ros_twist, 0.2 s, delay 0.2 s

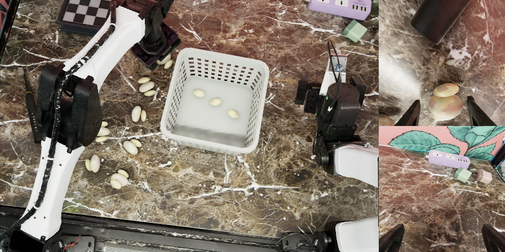R 381 -332 78, 87 -22 -44, -17 -97 15, 97. L 473 63 28, 11 -14 -98, 70 -69 18, 57. Camera -10 -7 883, 33 0 -94, -1 -100 -1

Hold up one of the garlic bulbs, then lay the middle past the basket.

right_twist: {linear: {x: 0.000, y: 0.000, z: 0.000}, angular: {x: 0.00, y: 0.00, z: 0.00}}
right_gripper: {position: 0.097}
left_twist: {linear: {x: -0.001, y: 0.001, z: 0.003}, angular: {x: 0.00, y: 0.00, z: 0.00}}
left_gripper: {position: 0.056}
